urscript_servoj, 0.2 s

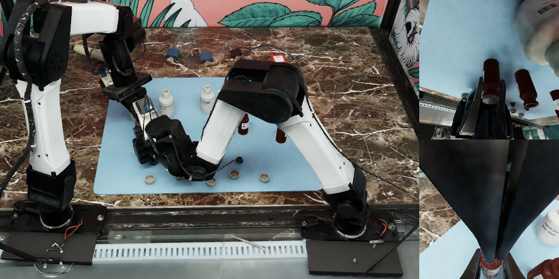R joints 73 127 55 54 36 10, 238 157 44, 79 56 -27, 58 -81 1, 25. L joints -18 101 74 -73 20 -63, 241 159 89, -29 -27 -92, 71 -70 -2, 3. Camera -576 -33 862, 69 2 -72, 3 -100 0
servoj([1.2712, 2.2243, 0.9585, 0.9373, 0.6370, 0.1793]) # right
rq_move(187) # right
servoj([-0.3162, 1.7699, 1.2836, -1.2661, 0.3549, -1.1010]) # left
rq_move(245) # left

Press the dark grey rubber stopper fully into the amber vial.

rq_move(255) # right
servoj([-0.3166, 1.8232, 1.2378, -1.2033, 0.3174, -1.1006]) # left
rq_move(247) # left
